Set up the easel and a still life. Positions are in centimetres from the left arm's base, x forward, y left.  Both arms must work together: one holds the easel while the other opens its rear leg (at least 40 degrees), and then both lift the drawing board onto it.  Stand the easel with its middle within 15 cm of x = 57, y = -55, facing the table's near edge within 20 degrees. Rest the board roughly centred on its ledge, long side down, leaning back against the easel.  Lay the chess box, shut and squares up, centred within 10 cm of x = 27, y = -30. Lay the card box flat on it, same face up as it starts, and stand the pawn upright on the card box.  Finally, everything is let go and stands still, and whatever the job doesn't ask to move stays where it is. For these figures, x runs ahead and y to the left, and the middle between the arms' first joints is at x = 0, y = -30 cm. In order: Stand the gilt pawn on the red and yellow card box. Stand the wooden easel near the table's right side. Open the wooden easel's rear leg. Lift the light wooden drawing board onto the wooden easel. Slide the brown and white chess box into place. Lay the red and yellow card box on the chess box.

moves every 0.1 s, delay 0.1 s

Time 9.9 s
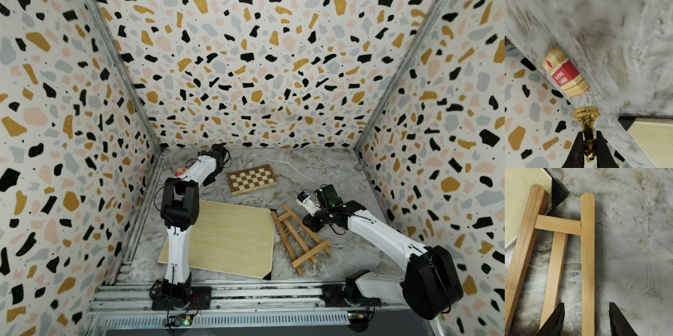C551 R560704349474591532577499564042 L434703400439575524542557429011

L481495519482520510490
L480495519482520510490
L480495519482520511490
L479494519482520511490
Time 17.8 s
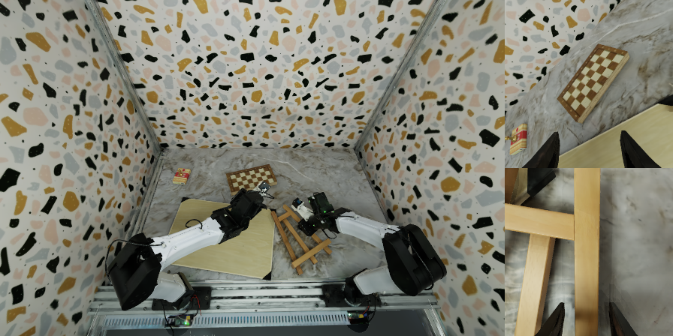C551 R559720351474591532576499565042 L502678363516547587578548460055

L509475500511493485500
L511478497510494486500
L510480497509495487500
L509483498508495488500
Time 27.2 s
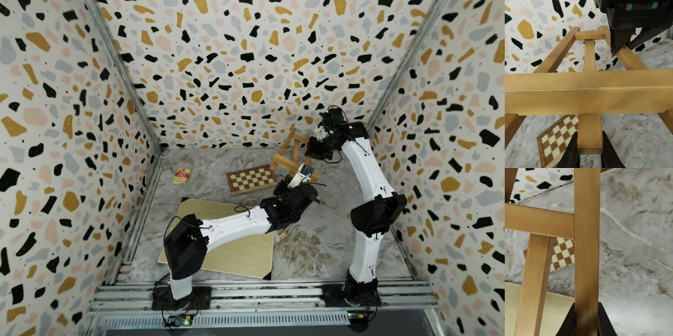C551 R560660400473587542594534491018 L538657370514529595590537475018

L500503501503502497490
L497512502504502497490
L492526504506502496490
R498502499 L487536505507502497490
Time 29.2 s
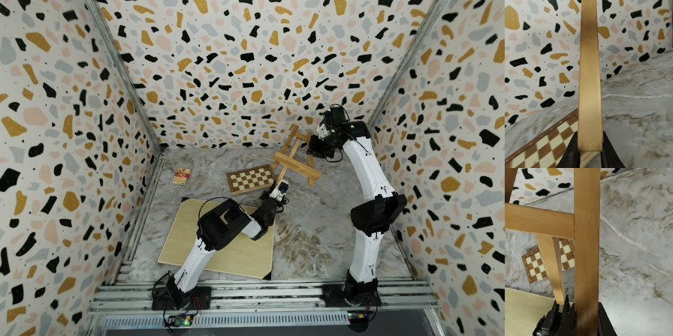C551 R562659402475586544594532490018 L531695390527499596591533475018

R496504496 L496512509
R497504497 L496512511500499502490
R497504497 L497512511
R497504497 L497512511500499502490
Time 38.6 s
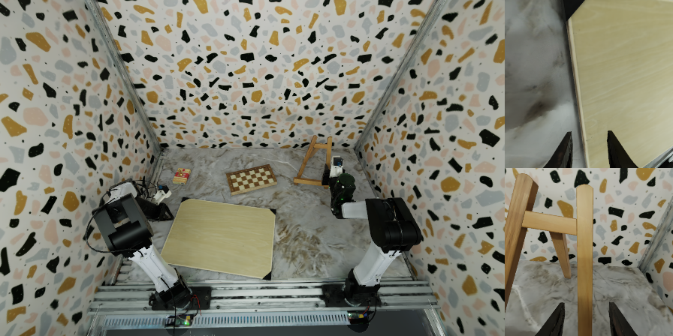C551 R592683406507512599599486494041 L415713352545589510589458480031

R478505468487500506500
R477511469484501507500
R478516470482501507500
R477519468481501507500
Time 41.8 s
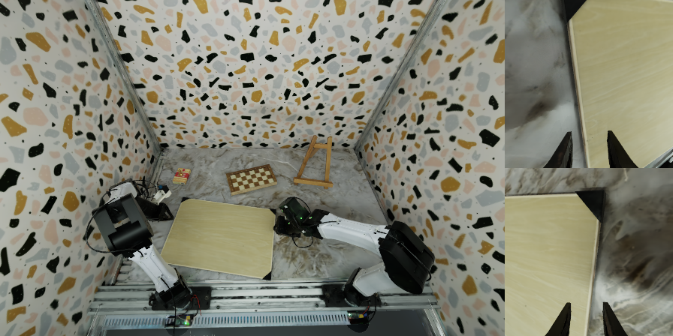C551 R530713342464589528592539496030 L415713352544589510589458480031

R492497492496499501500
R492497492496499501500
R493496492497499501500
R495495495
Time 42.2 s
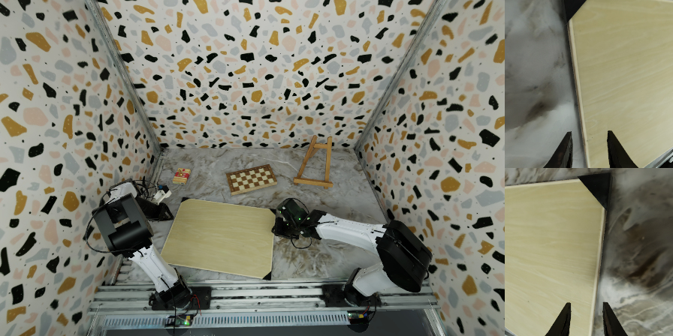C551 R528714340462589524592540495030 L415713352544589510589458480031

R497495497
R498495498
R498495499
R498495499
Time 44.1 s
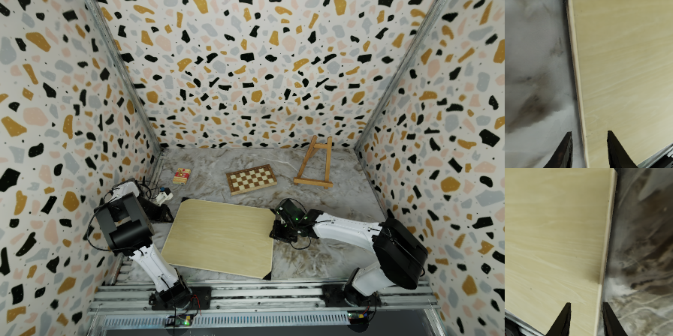C551 R526716334460591511591541491030 L416716349541591501590459484031

R504514492493501500500 L503514490490499499500
R504514494495501500500 L504515491492500499500
R505514496496501500500 L504515492493500498500
R506517496497502499500 L504515492494500498500
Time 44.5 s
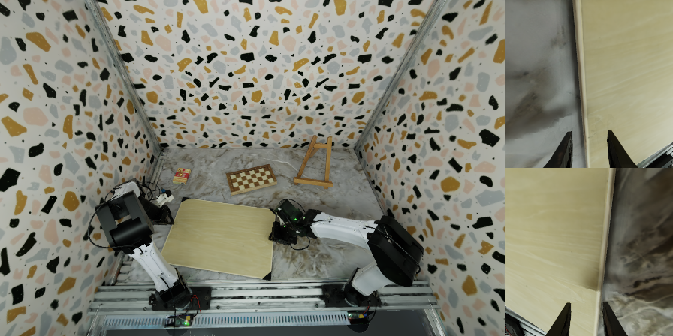C551 R525718333459591507590541490030 L415718348541591498590459486031

R506518496497502499500 L504516494494500498500
R506517497497502499500 L503516494495500499500
R506514497 L503515495495500499500
R505511497 L503512495496500499500
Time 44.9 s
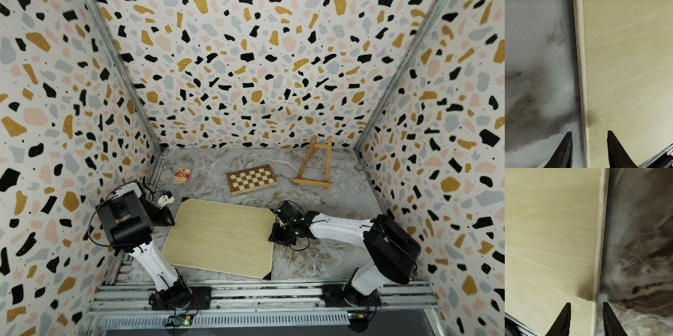C551 R526720333459591507591541490030 L416719347542591497590458486031

R506510497 L502510496496500499500
R506510497 L503510496496500499500
R506510496 L503510495496500499500
R507510496497501499500 L503510495496500499500
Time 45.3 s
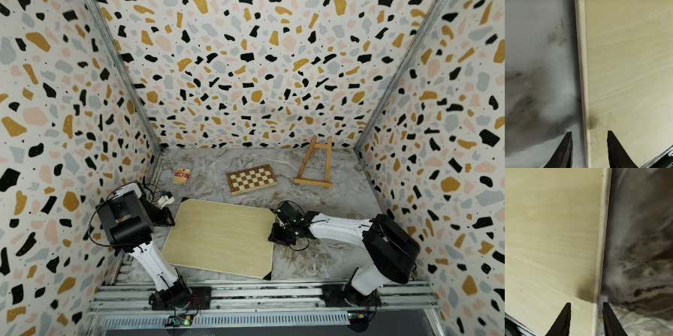C551 R526721333459591507590542489030 L416720348542591497590458486031

R506508497 L503508496496500499500
R503504499 L501505498
R502502499 L501502499
R502502499 L501502499
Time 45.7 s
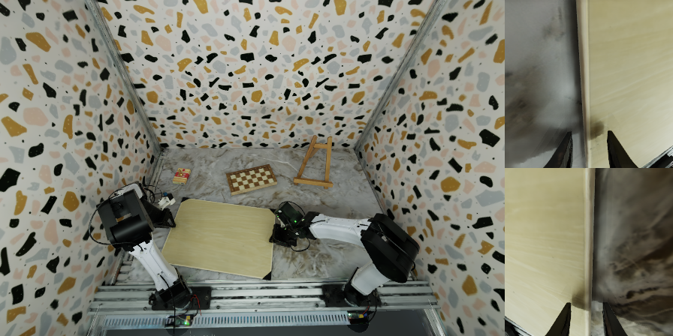C551 R527722332459591506590541488030 L416721347542590495590457487031

R502503499 L501502499
R498502499 L502502499
R494501500 L503501498
R493502500500500498494 L505502498499500500493
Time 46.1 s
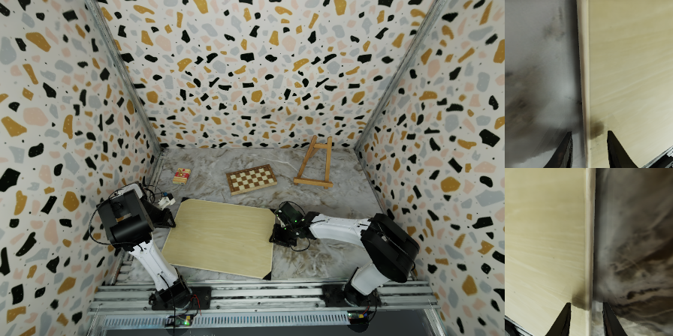C551 R526722332459591506590542487030 L416721347542590495590457488031

R492503501500500498494 L506503498499501500493
R490501501500500500493 L509503496498500499493
R489498502501499501500 L510502495498500497500
R485495503502498503500 L514501493497500495500
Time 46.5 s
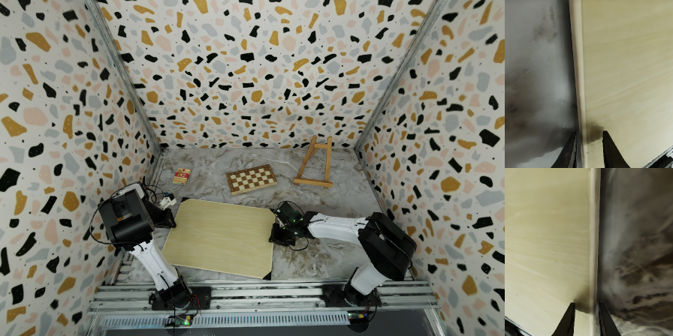C551 R525722333459591505590542486021 L418722347542590494590457488021

R481491502503497504500 L516500491496500494500
R482491504503497504500 L516500491496500494500
R481489505504497506500 L518499490496500492500
R478487506504497507500 L521498489495500492500
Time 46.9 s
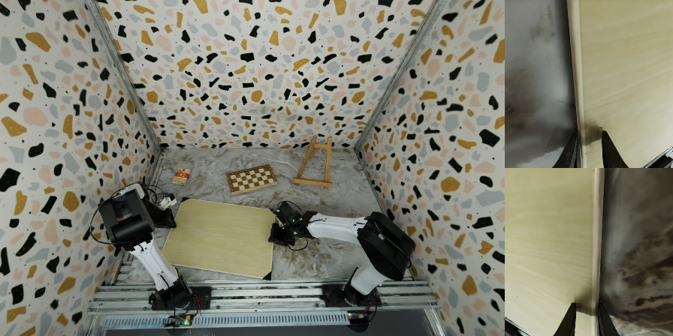C551 R525723333459591505590542486021 L418722347542590494590457488021

R476486506505497508500 L523498488495500491500
R474484507505497510500 L524497487494500490500
R471482508506496511500 L526496486494500489500
R470481508506496511500 L527496486493500488500
R470482508506496511500 L527496486493500488500
R470482508506496511500 L527496486493500488500
R470481508506496511500 L527496486493500488500
R470481508506496511500 L527496486493500488500
R471482508506496511500 L527496486493500488500
R470482508506496511500 L527496486493500488500
R470481508506496511500 L527496486493500488500
R471482508506496511500 L527496486493500488500
R470479510506496511500 L526494485494500489500
R470476511507496512500 L525491484494500489500
R468466512507496513500 L525483485495500489500
R466457513508496514500 L526475486495499488500
R469448514512496513500 L528466487499499488500
R470439516517497514500 L530457489504499487500
R473430519525497514500 L534450493512499486500
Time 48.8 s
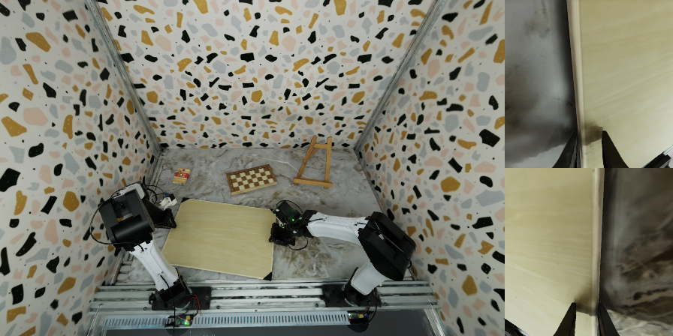C551 R525720332461592506591540487021 L418720346542591494590457488021

R473437520523497514500 L533457494510499486500
R476437521526497514500 L536459495513499484500
R483437524527497513500 L543459500515500482500
R490432526529497513500 L551455503518500481500
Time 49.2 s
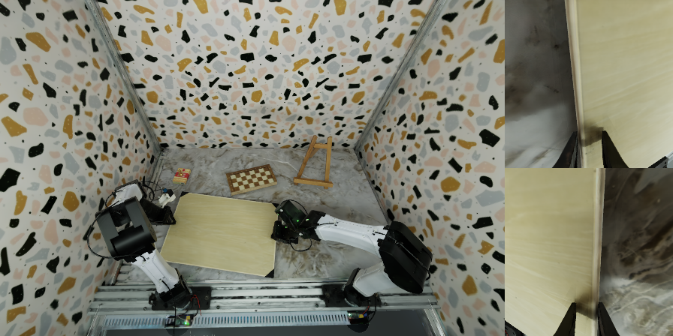C551 R528711334462591519592540492021 L421712346542591506590460483021

R498432529528496514500 L558451510518501482500
R504436531526496513500 L564453514516502482500
R501445528522495513500 L561461512512502481500
R501447526521494512500 L560463510510501481500
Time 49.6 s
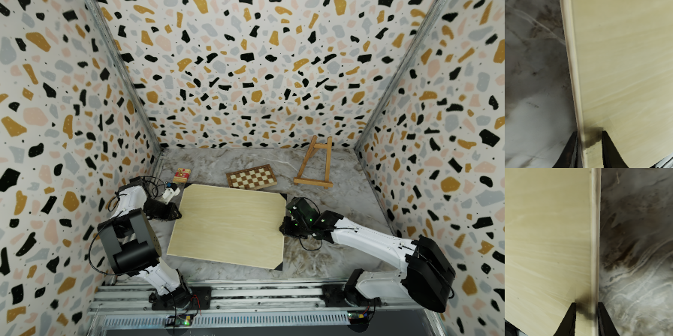C551 R537702340464587534592540497021 L430703352543588520589463474021

R501446525521492512500 L560462509510501481500
R498447523520492512500 L557462509510502482500
R500446523521491512500 L558458510512503482500
R501446522521490511500 L560458511512504482500
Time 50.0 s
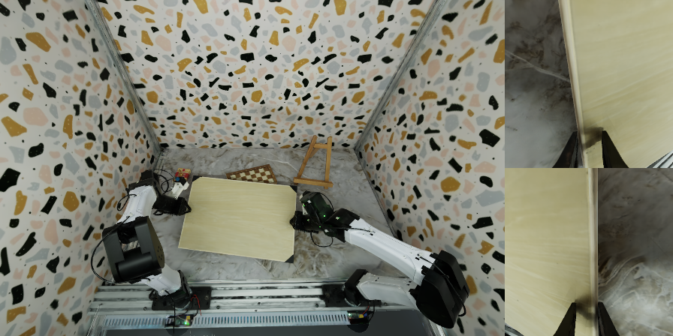C551 R546696344466584541593538500021 L439698356544586526589463472021

R499448520520490511500 L557460509512505482500
R501448518519489511500 L558458511513505482500
R502448518520488510500 L558456512514505483500
R497451516518488511500 L553459510513506484500
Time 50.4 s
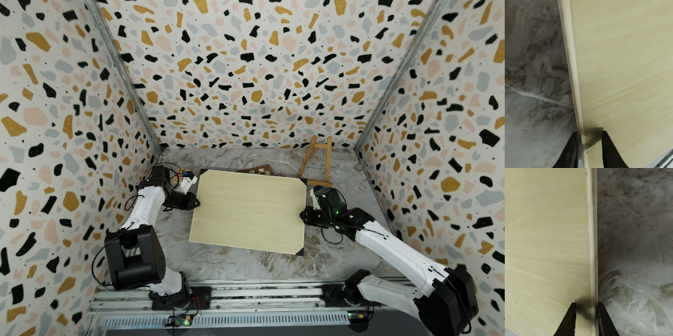C551 R557691349469581549593535501021 L450693361546583532588464468021

R499449517519487510500 L553456512515506484500
R500448517519486509500 L553455514516507485500
R494450515518486510500 L548458511515507486500
R496446517520486509500 L548456514516507487500
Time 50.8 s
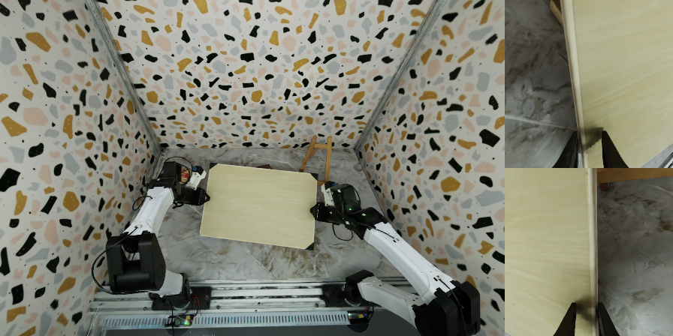C551 R567688353472579554595533502021 L460688364549579537586463465021

R497443519521485509500 L548453517517507488500
R492444518520485510500 L543456514516507489500
R494443520521485509500 L544452518518507490500
R495444520522484508500 L545448523520506490500
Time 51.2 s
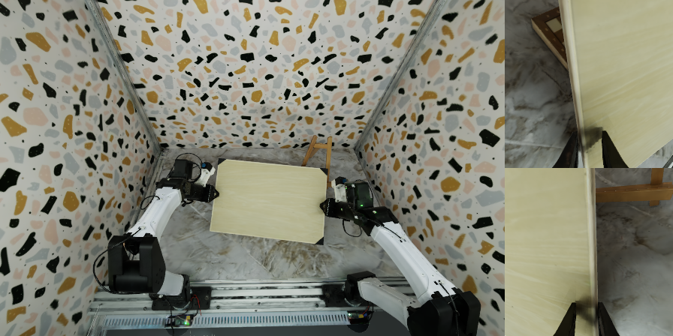C551 R575684356473576559595531504021 L468686367551576540585463463021

R492447518521485508500 L542449522520507490500
R495448521521485507500 L545448526521507490500
R497448524521484507500 L546448528520507490500
R496449524520485507500 L545450527519507490500
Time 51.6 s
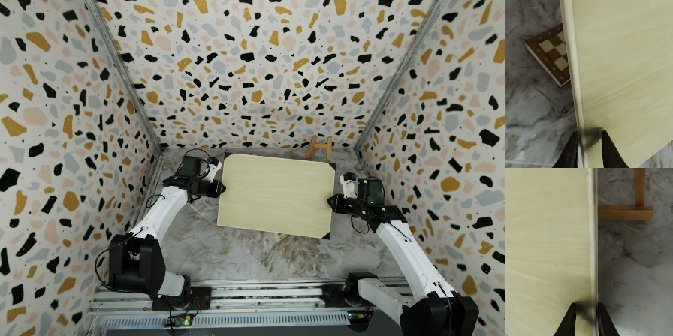C551 R583680360473573563595531506021 L476681372551573546585465460021

R498448526521485506500 L547449529520507490500
R499447527522484505500 L548448530521506490500
R498449526521485505500 L547448529521506490500
R500449528522485504500 L549446531521506490500
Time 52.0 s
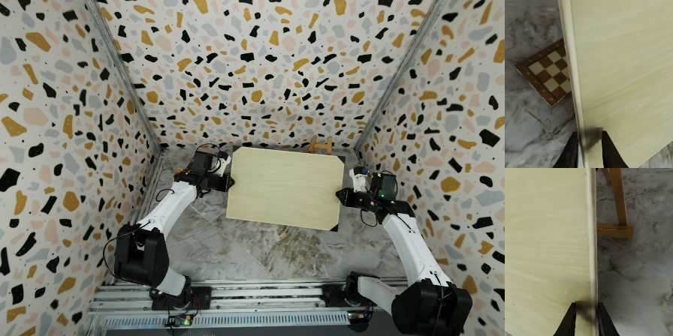C551 R592676367473569568595530507021 L485678379552569550584468457021

R500449530522485504500 L549444533522506489500
R494453524520485504500 L542446527521507490500
R489454520519485503500 L537448521520507490500
R492454521519485503500 L540446523520507490500
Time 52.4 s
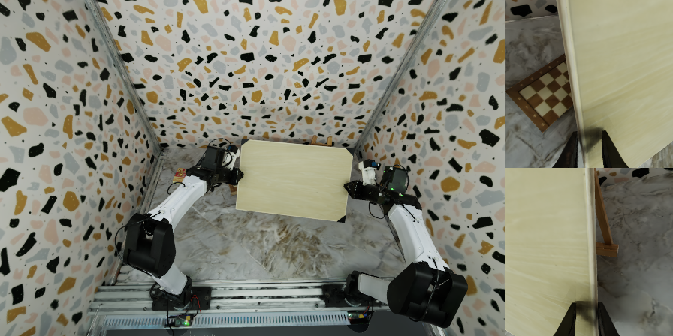C551 R599673373473564571595529510021 L492676385552566554584470456021

R501451527520486503500 L549443529522507489500
R498454524519487502500 L546445525521507489500
R492457519518487502500 L539447520520507489500
R492455520519487501500 L540444521520506489500
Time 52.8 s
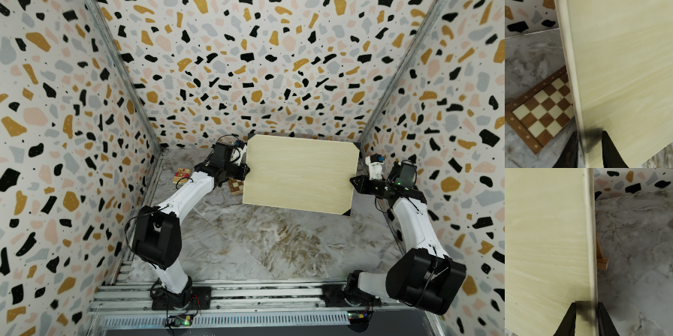C551 R605670378473561575595528512021 L498674391552564557584472454021

R501452527520487502500 L549438528522507489500
R499455524518488501500 L546440524521507489500
R494457519517487501500 L540443518520507489500
R493456519518487501500 L540442518520507489500
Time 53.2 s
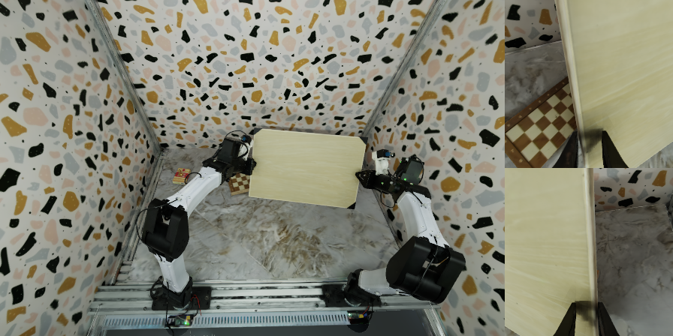C551 R612668384474557578596526513021 L505672397552560560584474452021

R500453525519487501500 L549437524522507488500
R497455523518488500500 L546439520521507488500
R493457519517487500500 L541441514520507489500
R493455520518487500500 L542439515520507489500
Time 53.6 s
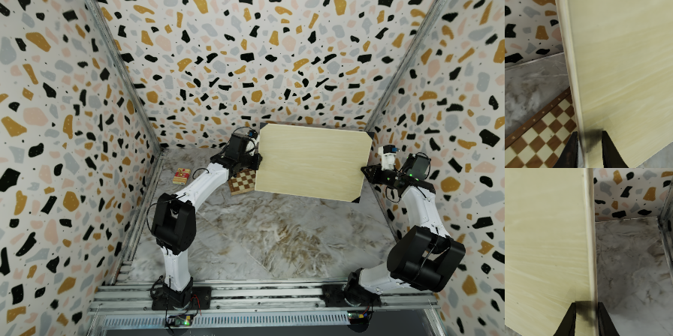C551 R618665389474553581596525514021 L511670403553557563584476451021

R490457517517487500500 L539439513519507489500
R497455522518487499500 L546438516520508488500
R490458516516487499500 L540444509518508489500
R495456523517487499500 L546442515519508489500
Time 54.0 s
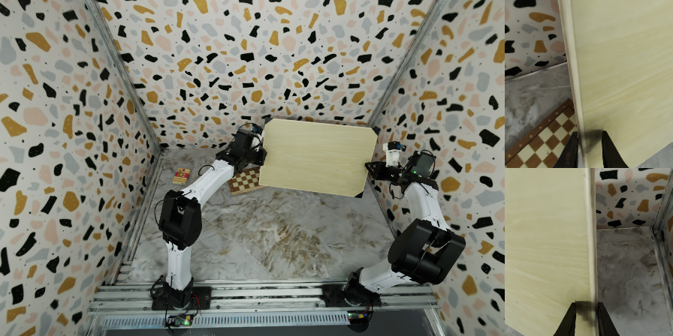C551 R624663394474549583596524516021 L517666409553553566584478450021

R498457526518487499500 L549441517520508489500
R493458522517487499500 L544442512519508489500
R485461514515487499500 L536448502517508490500
R482465515515486499500 L533452503516508490500
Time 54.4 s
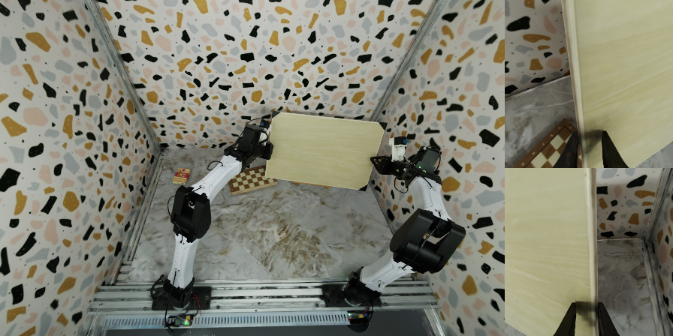C551 R630662400475546585596523516021 L523664415554549569583480449021

R484465521515486499500 L537452510517508490500
R487468525515487499500 L540454513517509490500
R484471523514487499500 L537459510515509490500
R480471519513487499500 L533460504514509491500
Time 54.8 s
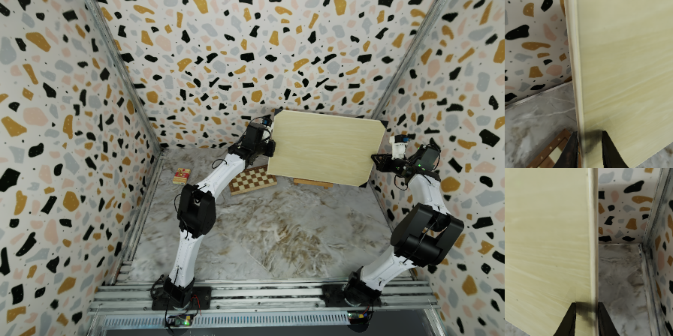C551 R633664405474544586596522518021 L526665421554546571584481449021

R478469516513487499500 L531458501514509491500
R476468515513487499500 L529456499514509491500
R475468514513487499500 L529455498514509491500
R475468515512487500500 L528456498514509491500
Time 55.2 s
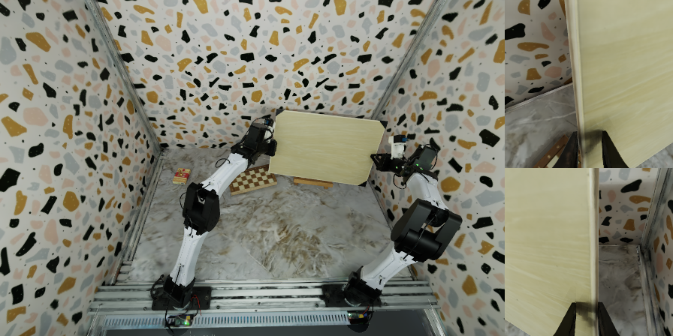C551 R634666407475543587596521518021 L528667424554546571584481449021

R474468515512487500500 L528456499514509491500
R473468515512487500500 L527457499514509491500
R472467513512487500500 L526455497514509491500
R471466511512487500500 L525454495513509491500
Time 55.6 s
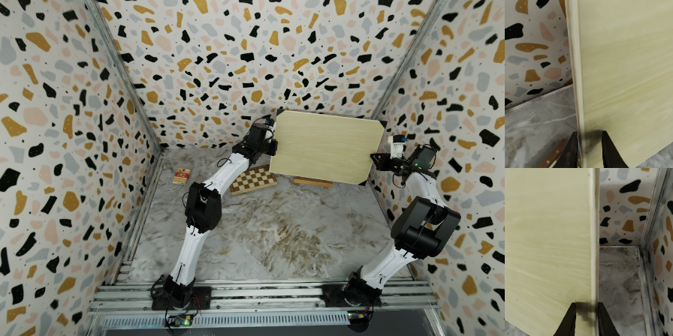C551 R635667409474542587596521518021 L529669426554546571584481449021

R471464510512487500500 L525451494514510491500
R471464509511487500500 L525450493514509491500
R470464508511487500500 L524451493514509491500
R470465508511487500500 L524452493513509491500
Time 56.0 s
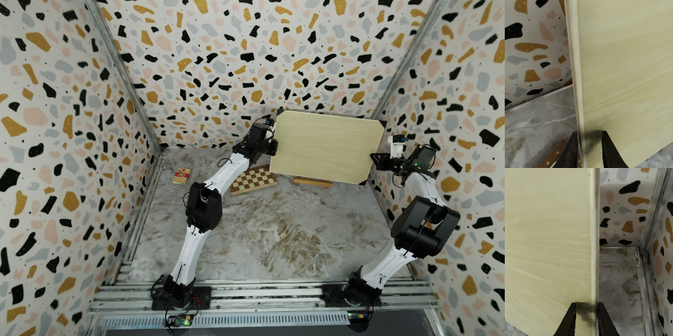C551 R636666410475541587596520519021 L529668426554545571584481449021

R470469506510488501500 L523454493513509492500
R471477503507488502500 L523460492512509492500
R471483501505488503500 L523468491510509493500
R471484500504488503500 L523470491509509493500
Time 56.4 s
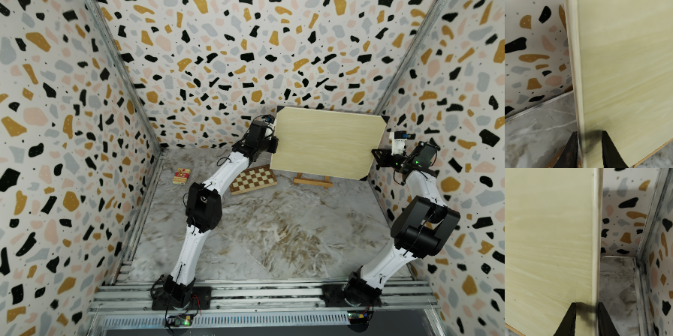C551 R636662412475538589597516520021 L529664427554543572583482448021

R471484500504488503500 L523470491509509493500
R470492502505489504500 L524474495510510494500
R468500504505489505500 L525479499510511494500
R469508506505489505500 L525486501510511494500
R470515507503489505500 L526495501508510494500
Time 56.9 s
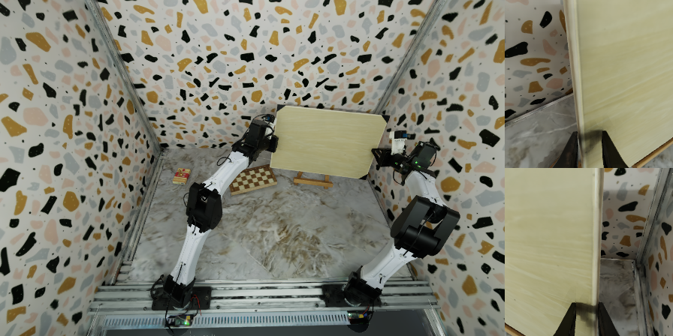C551 R635663413475536590597516520021 L529664429554541573583484447021

R472517504502489505500 L527500494507511494500
R472518500501489505500 L528501489506511494500
R472518495500490505500 L526503485505511494500
R473516494500490505500 L525499484505511494500
